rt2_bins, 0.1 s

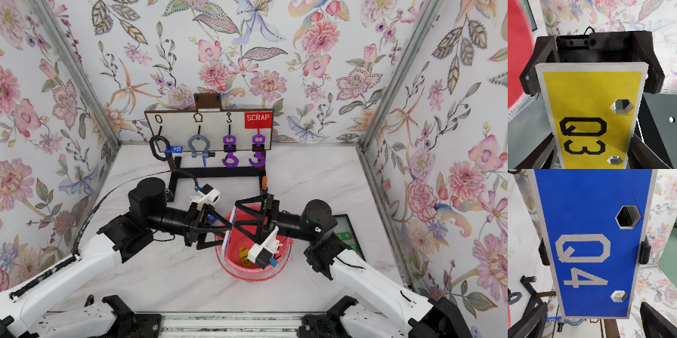R 196 -26 312, 18 98 7, 6 -8 99, 87. L 147 7 318, -18 -98 -11, 2 -12 99, 66. Camera -130 -55 880, 64 0 -77, 0 -100 1

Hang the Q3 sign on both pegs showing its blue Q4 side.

0 128 130 128 128 128 128 17 128 128 128 128 128 128 188
